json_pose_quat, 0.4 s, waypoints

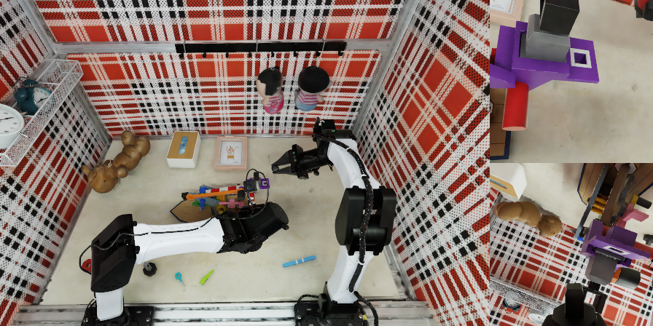R 384 -168 229, 11 85 -52, -92 -11 -39, 21. L 279 -120 174, 81 -22 -54, -4 -95 32, 43. Camera -133 -64 879, 64 0 -77, -1 -100 -1
{"right": {"position": [0.384, -0.168, 0.229], "rotation": [0.435, -0.710, 0.504, 0.228], "gripper": 0.021}, "left": {"position": [0.279, -0.120, 0.174], "rotation": [0.153, 0.877, 0.053, 0.452], "gripper": 0.043}}

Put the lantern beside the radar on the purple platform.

{"right": {"position": [0.368, -0.145, 0.232], "rotation": [0.448, -0.617, 0.538, 0.360], "gripper": 0.000}, "left": {"gripper": 0.042}}
